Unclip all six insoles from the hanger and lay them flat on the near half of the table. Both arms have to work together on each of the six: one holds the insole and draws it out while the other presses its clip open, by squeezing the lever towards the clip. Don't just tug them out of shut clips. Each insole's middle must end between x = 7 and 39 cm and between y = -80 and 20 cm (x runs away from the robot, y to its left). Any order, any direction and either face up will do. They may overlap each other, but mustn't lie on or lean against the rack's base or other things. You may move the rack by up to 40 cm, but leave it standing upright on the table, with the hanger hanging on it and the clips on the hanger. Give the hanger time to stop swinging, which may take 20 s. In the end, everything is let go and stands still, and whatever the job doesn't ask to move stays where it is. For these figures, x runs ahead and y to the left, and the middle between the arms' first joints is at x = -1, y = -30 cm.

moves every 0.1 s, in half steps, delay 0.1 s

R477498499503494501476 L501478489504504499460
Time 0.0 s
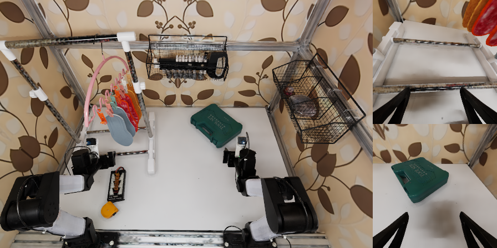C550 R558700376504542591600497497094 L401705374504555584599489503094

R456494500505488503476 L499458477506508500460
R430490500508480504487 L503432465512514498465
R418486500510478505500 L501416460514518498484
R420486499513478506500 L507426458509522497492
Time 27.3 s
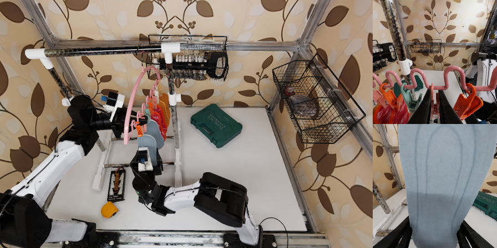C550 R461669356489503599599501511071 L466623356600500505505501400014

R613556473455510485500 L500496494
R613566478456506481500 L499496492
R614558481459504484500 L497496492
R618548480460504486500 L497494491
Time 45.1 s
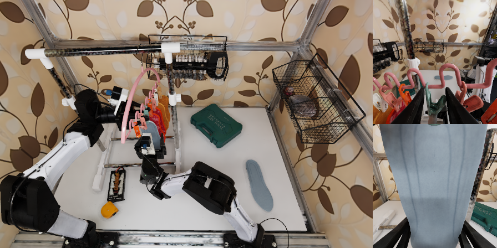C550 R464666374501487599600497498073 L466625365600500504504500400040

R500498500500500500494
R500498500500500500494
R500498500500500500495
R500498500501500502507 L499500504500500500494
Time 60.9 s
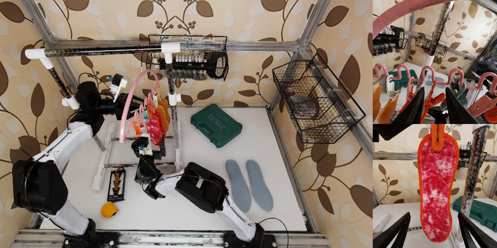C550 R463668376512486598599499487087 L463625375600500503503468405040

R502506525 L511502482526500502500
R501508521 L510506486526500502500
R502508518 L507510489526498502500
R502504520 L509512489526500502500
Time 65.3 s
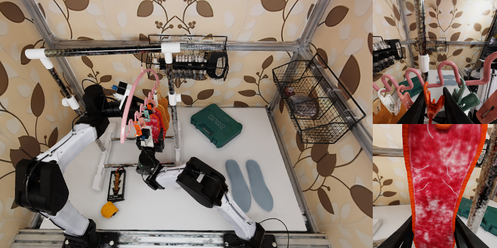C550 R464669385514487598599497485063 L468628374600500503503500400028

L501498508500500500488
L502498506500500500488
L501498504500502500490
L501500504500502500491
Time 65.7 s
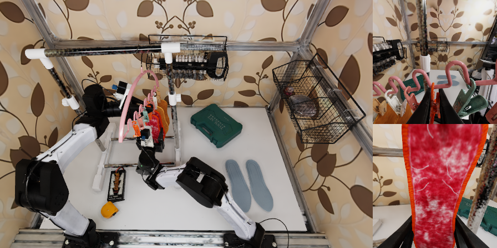C550 R464669385514487598599497485063 L468628375600500504504500400015

L501500504500502500495
L501500504500502500495
L501502502500502500495
L501504502500500500504
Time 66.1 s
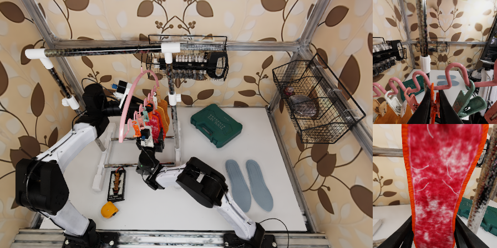C550 R464669385514487598599497485063 L468627375600500503503501400014

hold
hold
hold
hold
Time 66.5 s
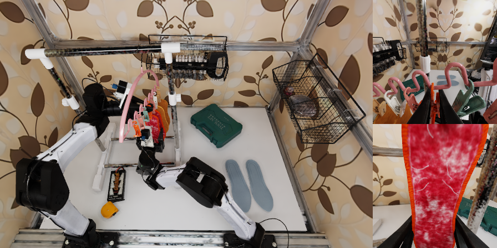C550 R464669385514487598599497485063 L468627375600500503503500400014

hold
hold
hold
R500510500
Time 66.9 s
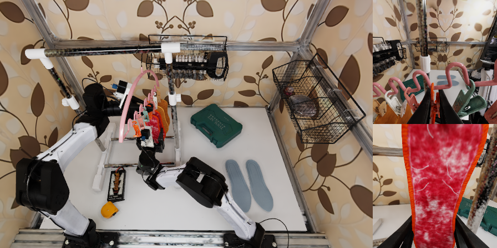C550 R464669384514487598599497485063 L468627375600500503503500400014

R500524500 L501500502
R499538496
R498552494
R500548475491492497500
R502532455485486499500
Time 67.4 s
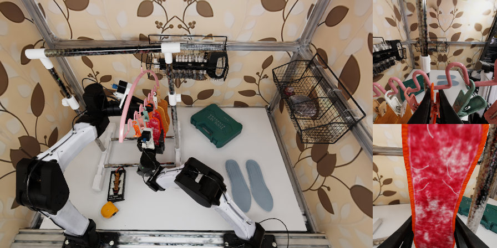C550 R465673384514487598599497485063 L468627375600500503503500400014

R502508430477478501500
R498470412474474511500
R496456430479478513500
R516474440474482511500 L499500503
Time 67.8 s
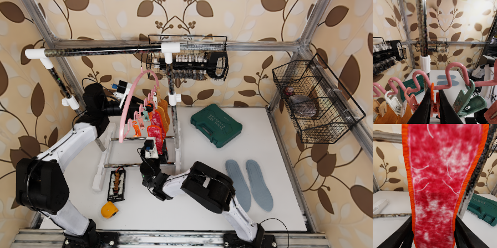C550 R467676373505498600600494495063 L468627375600500503503501400014

R536508444467486502500
R544526448467488494500
R553520451466492499500 L501498502
R561518455466494499500 L501496502
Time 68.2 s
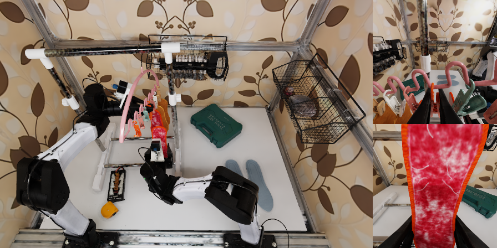C550 R472674365496511599600498504063 L468628375600500503503500400014

R576522456463498497500 L501496504
R585522457463500495500 L501496504
R589526458462500494500 L499496504
R592530459460500492500 L499496504
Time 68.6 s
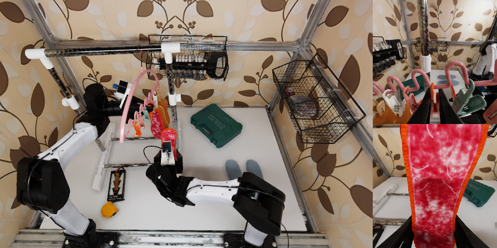C550 R482675358493527596600499507063 L468628375600500503503500400014

R595534462460502492500 L499496504
R594534461458502493500 L501496502
R587536463461500492500 L501496502
R586538461457498491500
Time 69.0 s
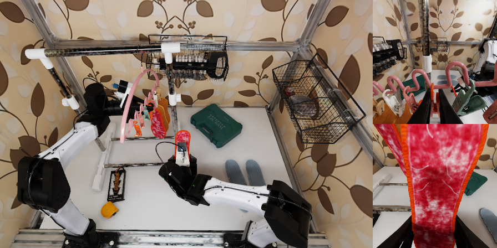C550 R496678353494544589600500507063 L468628376600500503503500400014

R586544461455498490500
R569536467461498492500
R567544465459496490500
R568550465455494490500
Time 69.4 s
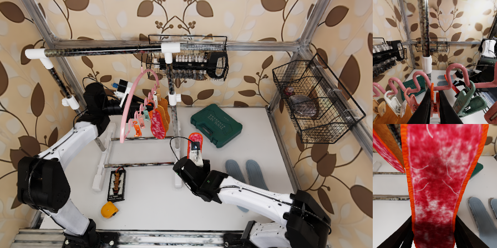C550 R507682350495561579600500507063 L468627376600500503503501400014

R574558469448492490500
R572560468446490490500
R561562467444486491500
R556564465444482491500
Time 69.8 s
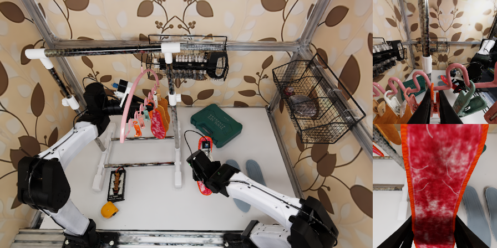C550 R519689348497578563600500506063 L468627376600500503503501400014

R554564465444482491500
R550564467442480492500
R548564467442480492500
R548558472443480493500
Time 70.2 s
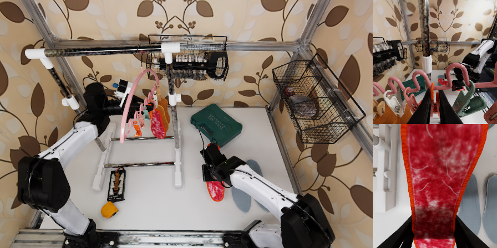C550 R529700345498592539600499509063 L468627376600500503503501400014

R531554479457482497500
R518552486470484499500
R508546487481486500500
R507544489487488500500
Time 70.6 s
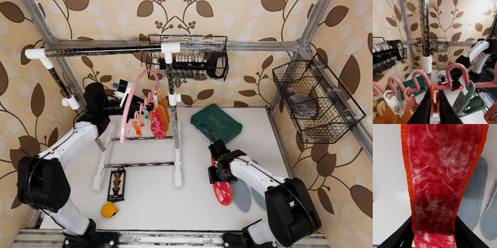C550 R535710343498598518599499513063 L468627376600500503503501400014

R507536489489492499500
R504530494493494498500
R501526497496494499500
R503524497497494499500
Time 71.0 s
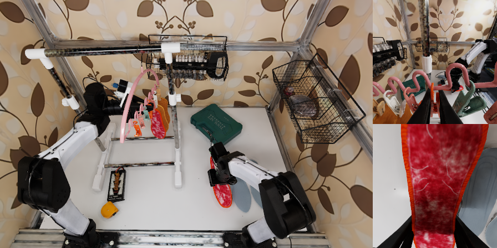C550 R536715342497599514599500515063 L468627376600500503503501400014

R503524495
R504522494
R503522497
R504522494
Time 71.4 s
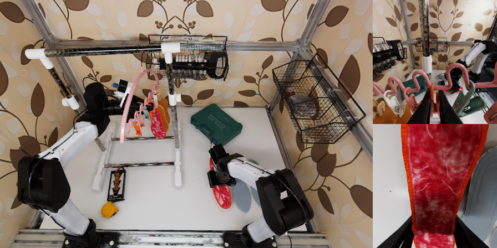C550 R536718342497599515599501516063 L468627376600500503503501400014

R504516494
R504510494
R504506494
R504504494495498497500
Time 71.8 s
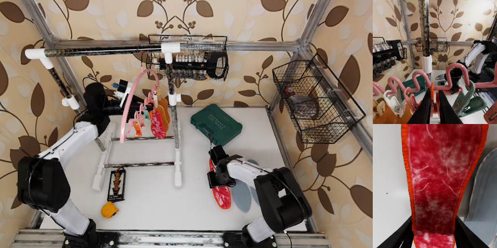C550 R535720342497599515599501516063 L468627376600500503503501400014

R506504492495498497500
R506504492494498496500
R506504492495498497500
R504502492
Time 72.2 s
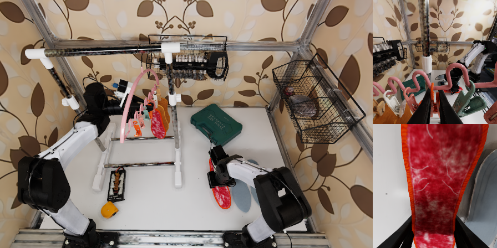C550 R535721342497599515599501517063 L468627376600500503503500400014

R503500495
hold
hold
hold
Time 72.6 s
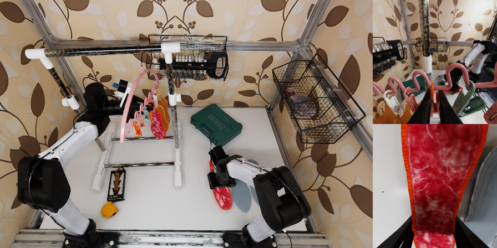C550 R536721341498599513598500517063 L468627376600500503503500400014

hold
hold
R499498504
R499498504
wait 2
R499492504502500499525 L500500487500500500536
R499484504502500499525 L500500475500500500536
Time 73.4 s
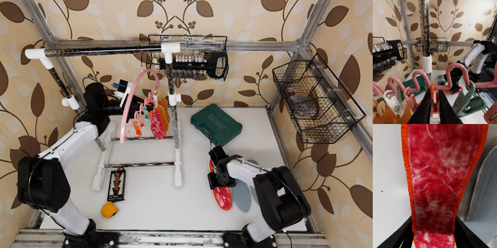C550 R536721341498599512598500517068 L468627376600500503503500400021

R499466503502500499515 L501500477500500500521
R500450500 L499498477
R492428503509500501500 L500492481
R483412506515502501500 L500492481
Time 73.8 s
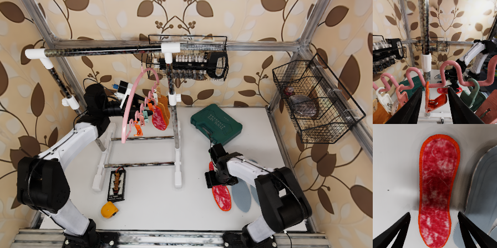C550 R536717342498599513598500517087 L468628376600500503503499400049

R484422501515504501500 L500492481
R468436504525506500500 L487492481
R458450506534508501500 L473492483502496499500
R447454513545510502500 L463496491
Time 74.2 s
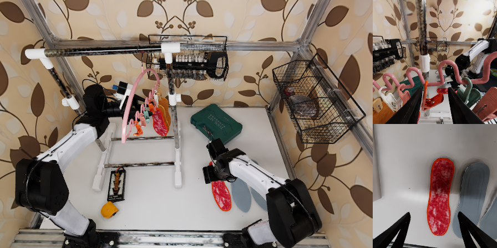C550 R531706343496597522598500518087 L468628374600500503503500400049

R444454523552514506500 L454500496500492500500
R447456530555518507500 L451500499500492500500
R446454535558520508500 L452500495500494500500
R444450540562520509500 L455498492502496499500
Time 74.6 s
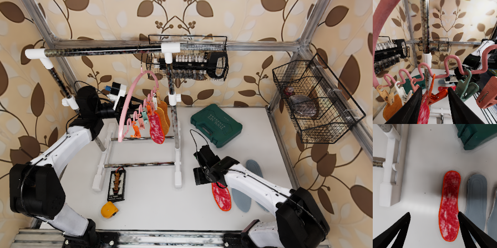C550 R521700344495590543598497518087 L462627374600500509509500400049

R444446542564520510500 L455500492502496499500
R441444545565520512500 L468500492
R440442549565522512500 L480498492
R437446550564522510500 L492498496497504499500
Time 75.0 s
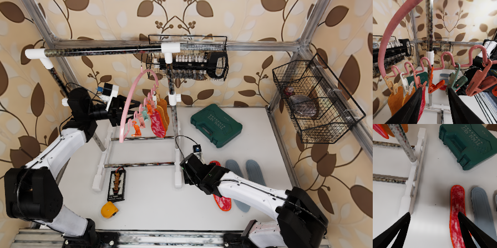C550 R510694348494576565599495515087 L456628374599500512512499401049

R435446551564522508500 L496500501491504499500
R430438555564524510500 L498500507487502498500
R425426559566524514500 L500502513485500499500
R442428548554520516500 L500502513487500498500
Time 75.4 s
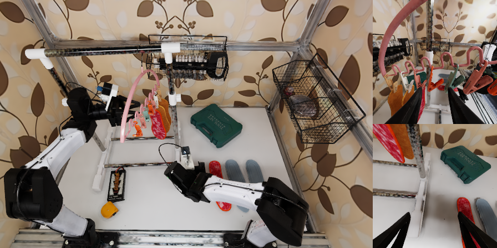C550 R499692353499558582599490509087 L456627373599500511511495401049

R445428545554520516500 L501502516487500498500
R444430546554520512500 L502502520487500498500
R445440539547516510500 L503504522489500499500
R442440536547516510500 L504504524487500500500
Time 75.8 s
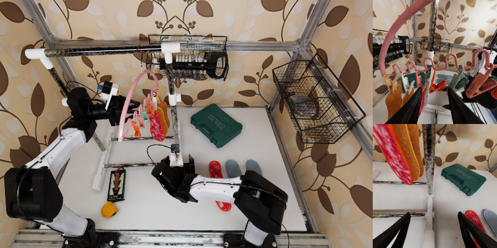C550 R489687360503538592600491501087 L456627374599500511511489401049

R440432536549518509500 L504504524487500498500
R445436531545516510500 L503506522485500499500
R442438530545516510500 L504508524485500499500
R442434530549516509500 L504506526485500499500
